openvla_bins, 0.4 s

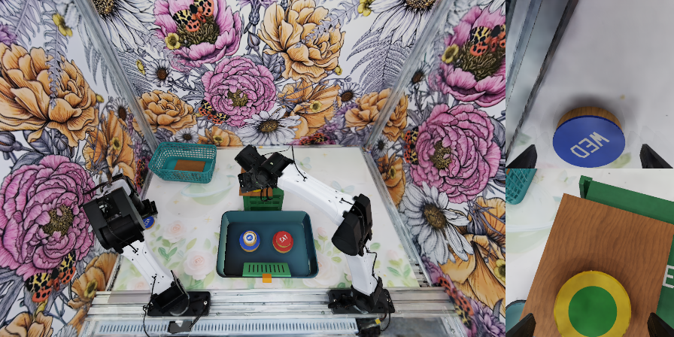R 13 49 834, -11 15 98, 97 -21 14, 88. L -452 219 941, 1 64 76, 87 -38 31, 82. Camera 886, -2 -64 -77

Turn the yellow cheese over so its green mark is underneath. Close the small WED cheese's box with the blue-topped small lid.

128 128 130 128 128 128 240 128 130 130 128 128 128 224
